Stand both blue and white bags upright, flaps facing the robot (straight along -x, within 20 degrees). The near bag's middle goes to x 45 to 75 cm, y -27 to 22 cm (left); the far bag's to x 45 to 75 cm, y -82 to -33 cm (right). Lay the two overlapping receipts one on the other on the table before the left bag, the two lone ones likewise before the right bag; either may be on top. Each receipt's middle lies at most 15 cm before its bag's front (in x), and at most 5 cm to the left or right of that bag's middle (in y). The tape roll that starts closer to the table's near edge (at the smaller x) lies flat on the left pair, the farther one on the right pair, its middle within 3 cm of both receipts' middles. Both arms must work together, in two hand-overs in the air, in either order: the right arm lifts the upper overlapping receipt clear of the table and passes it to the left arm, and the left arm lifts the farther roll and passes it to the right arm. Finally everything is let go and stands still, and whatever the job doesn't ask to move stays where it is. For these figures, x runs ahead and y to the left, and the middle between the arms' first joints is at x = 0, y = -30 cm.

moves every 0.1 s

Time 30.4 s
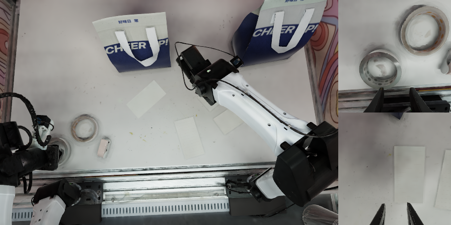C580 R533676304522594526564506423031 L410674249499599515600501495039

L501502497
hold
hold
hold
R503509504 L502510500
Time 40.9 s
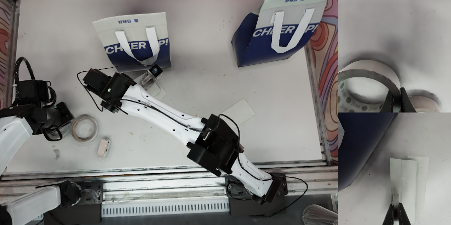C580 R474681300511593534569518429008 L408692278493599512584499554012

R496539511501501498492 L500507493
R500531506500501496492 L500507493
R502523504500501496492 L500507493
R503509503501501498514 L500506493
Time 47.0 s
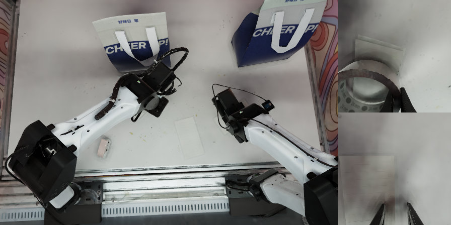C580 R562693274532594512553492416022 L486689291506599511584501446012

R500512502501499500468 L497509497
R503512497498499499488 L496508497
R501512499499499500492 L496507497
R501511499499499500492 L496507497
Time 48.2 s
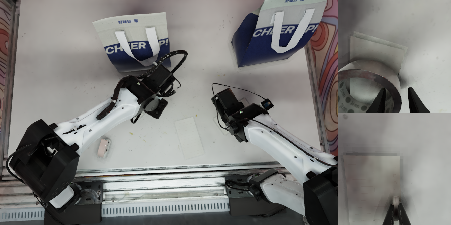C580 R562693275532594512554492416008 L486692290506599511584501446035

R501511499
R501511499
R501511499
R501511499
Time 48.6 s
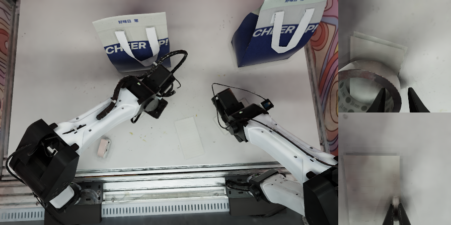C580 R562693275532594512554492416008 L486692290506599511584501446035

R501511499
R501511499
R501511499
R501511499
R501511499
R501511499
R501511499
R501511499
R501511499
R501511499
R501511499
R501511499
R501511499
R501511499
R501511499
R501511499
R500504500 L500494500
R499496501 L500488500
R497477505 L499474501502500499500
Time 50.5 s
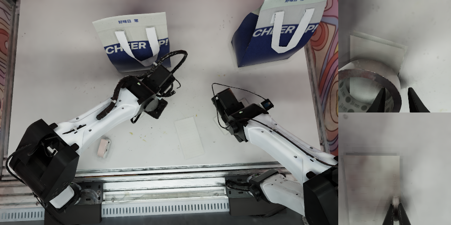C580 R562693275533594512554492416008 L485691290505599510584501446035

R496458508 L499459502505500498500
R496443515 L490448501514500494505
R499438517 L481443500523500491505
R513452526499500500492 L461456494528500490500
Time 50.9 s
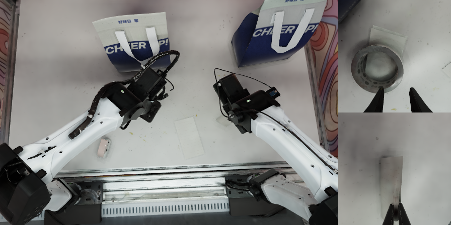C580 R559679281531594515554496416008 L482680288509598518584502446039

R525467534 L450470494530499490500
R536483549498499500492 L444484497528499490500
R539493561499496500492 L441489502526498489500
R539498567502495501492 L442491504523498489500
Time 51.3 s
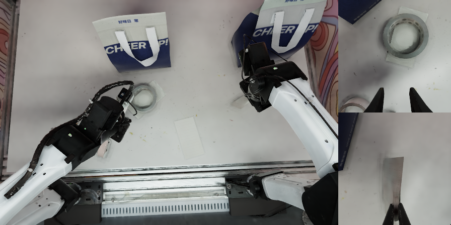C580 R570671295532594511548494412008 L461676278516590540586507449039

R537498570505493502492 L444493501520499490500
R531502552506493502492 L446495497517501490500
R527507533505493502492 L446498493515502491500
R522515506504494502492 L446500489512503492500
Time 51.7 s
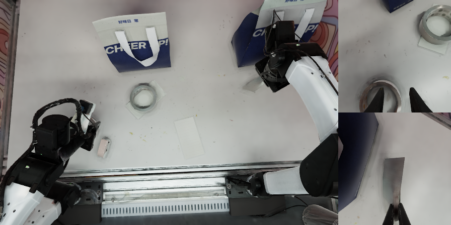C580 R583673310530594513549496413008 L435676274518579559592507462039

R519522490503494501492 L448502486510505492500
R514529482503495501492 L453503482507507492500
R512523488506496501492 L458506479505510492500
R508519502509496500492 L477502483505513493500
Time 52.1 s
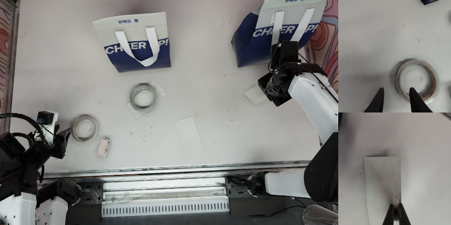C580 R588684300529595508550492414008 L414678269515574565596504474039

R506520509510497500492 L491498489506515494500
R503516513509497500492 L505489499508516497500
R503512515508497500492 L504485505509512500500
R502504515507498500514 L503485507508509501500
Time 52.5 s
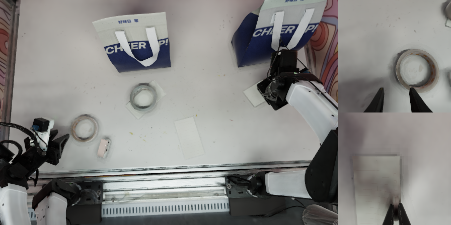C580 R589690300529595513552496414009 L411681265525573563594498465039

R501501512505498500514 L502488506506506500500
R500487509503498500512 L500488506506504500500
R500474507503498500500 L499489506505502500500
R495459504502495500500 L499491505504501500500
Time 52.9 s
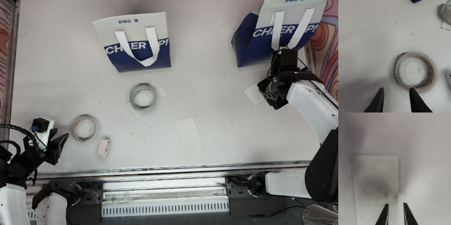C580 R589688300529595513552496415021 L412679266527571565593500462039

R489447502504492500500 L500495504
R470454489502481501510 L500497502
R451469474499471502510
R433486461496462502506
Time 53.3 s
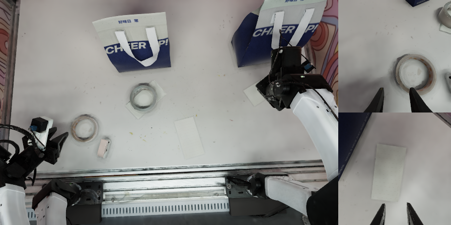C580 R580675296525594521567499426031 L412677266527570566592500462039

R426498451494457502500
R424502450496455501500
R425501452498455501500
R425500454500455500500
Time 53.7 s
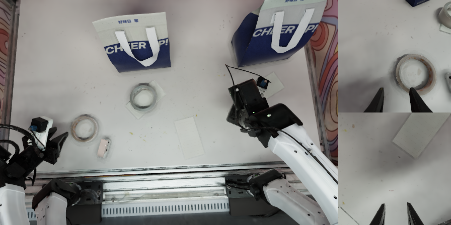C580 R555675278513596526595496468031 L412677266527570566592501462039

R426500455501456500500
R429501456503459499500
R433501458505462498500
R449500470506472499500
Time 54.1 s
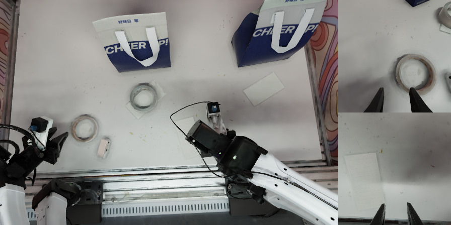C580 R531676260501596529598494519031 L412677266527570566592501462039

R462499481506481499500
R477497497506492501500
R485494505506497503500
R488492509505500504500
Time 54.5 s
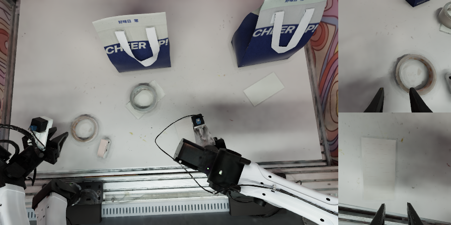C580 R527677255500595530595490530031 L412677266527570566592500462039

R489492509505500504500
R489492508505500504500
R489492508505500504500
R490493507504500504500
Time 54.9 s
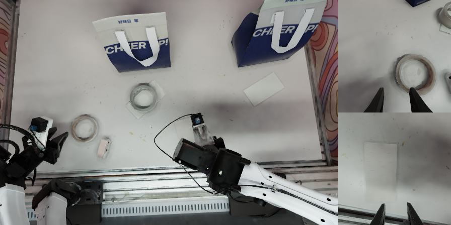C580 R526676256498595532595491530031 L412677266527570566592500462039

R493495504502500503500
R497498502
hold
hold
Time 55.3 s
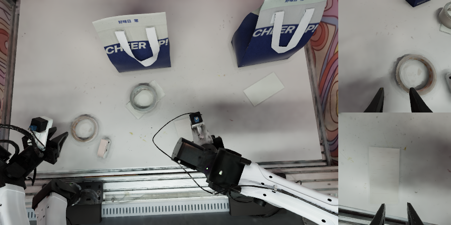C580 R524675257497594534595493530031 L412677266527570566592500462039

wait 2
R501509504 L503507504
R501518509500501500500 L506513508
R501530513 L509522513
R504539513499501498500 L511529513
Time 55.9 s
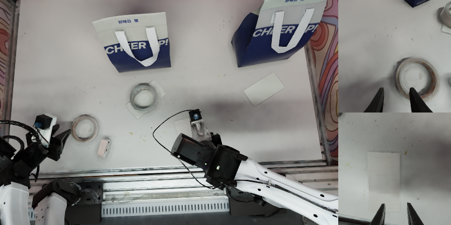C580 R524680260497594535596493527031 L414681269528570566592501460039

R503538512 L508528514
R500525508 L502518512500497500500
R498520505 L498514512502497501500
R499519502 L499514510502497501500
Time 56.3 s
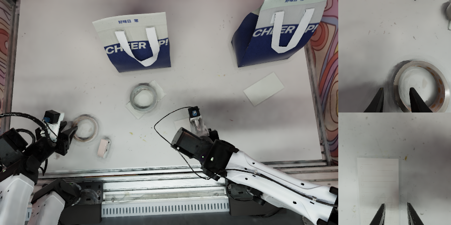C580 R523687263497593536596493527031 L415687272529571564592498461039

R502522499 L502517508
R504520498 L503515506
R503517497 L501511504
R503516497 L501508503
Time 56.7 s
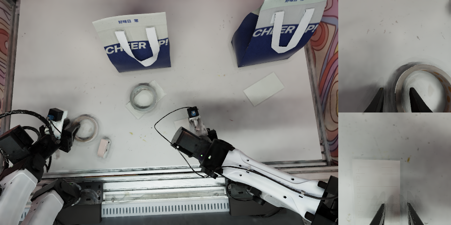C580 R523690264497593536596493527031 L416690274528571565592498462039

R504517496 L502508501
R506518495497500499500 L503509499
R506516495497500498500 L503509497
R506514494497500498500 L503507496
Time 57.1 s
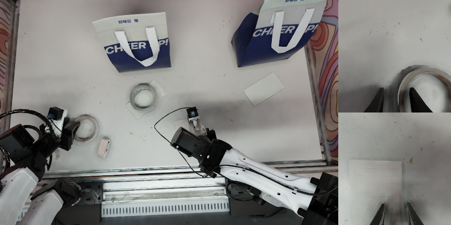C580 R523693264497593536596493527031 L415691276527570566593500463039

R506514494497500498500 L504507495
R506513494497500498468 L504507495499501500460
R507513495497500498468 L504507494498501500460
R508514493496500498488 L503507494498500500484
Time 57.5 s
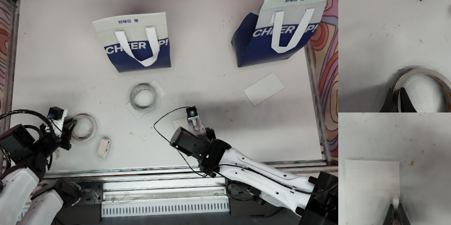C580 R522693265496593537596493527008 L415691277527569567593500462012

R509513492496500498492 L503508493497500500489
R509513491495500498492 L503508493497500500489
R509512491495500497492 L503508492496501500489
R509512491495499497492 L503508492496501500490
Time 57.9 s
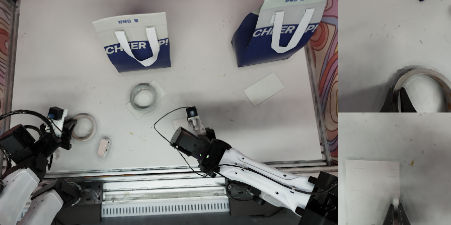C580 R522693265496593537596494527008 L416691277527568568593501463012

R509512491495500497492 L503508492496501500490
R509512491495500497492 L503508492496501500490
R509512491495500497492 L503508492496501500490
R509512491495500497492 L502508492496500500490
R509512491495500497492 L503508492496500500490
R509512491495499497492 L502508493496500500490
R509512491495500497492 L503508492496500500490
R509512491495500497492 L502508492496500500490
R509512491495500497492 L502508492496500500490
R507505491495500497492 L502508492496500499490
R506497491495499497492 L502508492496500500490
R501478490496500498492 L502508492496500500490
R498459490496500498492 L502508492496500500490
R497444494497502500492 L502508492496500500490
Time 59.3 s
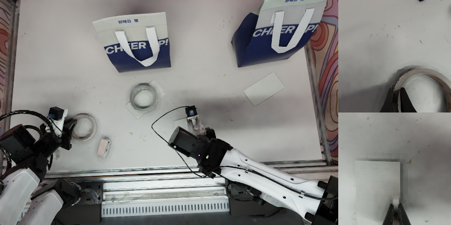C580 R521686265496593536596493527008 L416691277527568568593501462012

R500440497497504500492 L502508492496500499490
R523456507496513498492 L502508492496500499490
R543472517495521497492 L502508492496500500490
R563487530495531497492 L502508492496500500490
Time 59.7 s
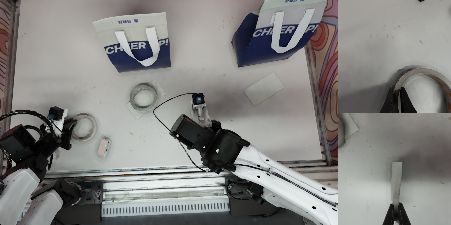C580 R525672271501593536599495512008 L416691277527568568593501462012

R568492537497535499492 L502508492496500499490
R566493543499537502492 L502508492496500499490
R563493546500537503492 L502508492496500500490
R560494548501537504492 L502508492496500500490
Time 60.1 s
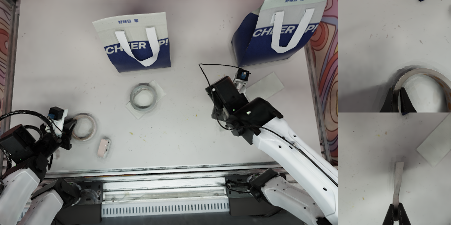C580 R549671287516593532595494468008 L416691277527568568593501462012

R559497549500536504492 L502508492496500500490
R558497550501536504492 L502508492496500499490
R558496552502537504492 L502508492496500499490
R554498545502535504492 L502508492496500499490
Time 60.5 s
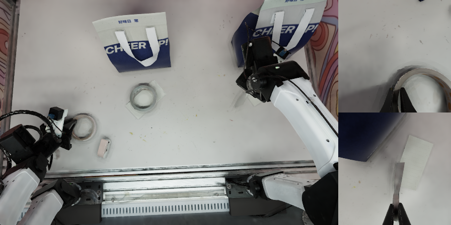C580 R570670306526594523573496432008 L416691277527568568593501462012

R553500537502533504492 L502508492496500500490
R543508512500524503492 L502508492496500500490
R534515492500516503492 L502508492496500499490
R523522475499508502492 L502508492496500499490
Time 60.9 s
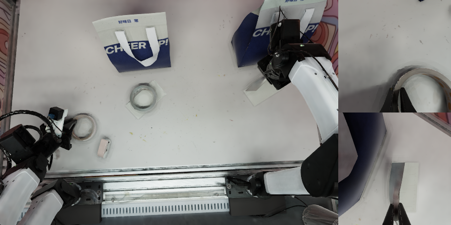C580 R584672313530594518554498416008 L416691277527568568593501462012

R517527469500504502492 L502508492496500499490
R512525475502501502492 L502508492496500500490
R509524484504499502492 L502508492496500500490
R506524494505498502492 L502508492496500500490
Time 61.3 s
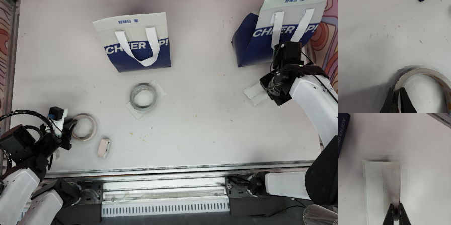C580 R590684301531594512550495414008 L416691277527568568593501462012

R503524499505498502492 L502508492496500499490
R500516504505498501492 L502506492496500499490
R499511505504498501492 L502505492496500499490
R499503504502499501514 L503495492496501500490
